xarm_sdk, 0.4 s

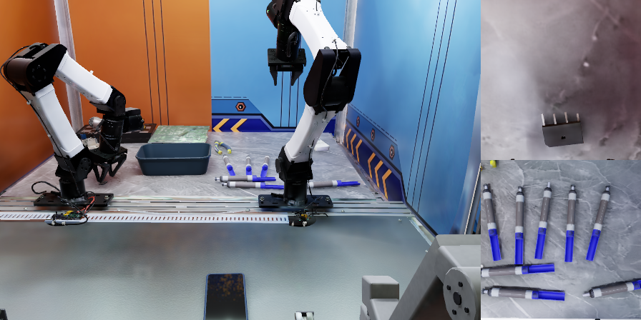R 156 -278 324, 52 0 -85, 0 -100 0, 43. L 143 265 32, 6 24 -97, 93 -37 -3, 49. Camera -976 -165 491, 94 1 -34, 1 -100 0
right.set_servo_cartesian([156.4, -278.5, 323.7, 179.8, -31.3, 0.0])
right.set_gripper_position(393)
left.set_servo_cartesian([143.5, 264.5, 32.0, -178.3, -14.3, 67.9])
left.set_gripper_position(453)

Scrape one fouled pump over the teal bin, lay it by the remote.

right.set_servo_cartesian([156.3, -278.7, 323.6, 179.7, -31.2, 0.0])
right.set_gripper_position(389)
left.set_servo_cartesian([147.4, 273.3, 35.8, -179.3, -18.0, 71.8])
left.set_gripper_position(456)
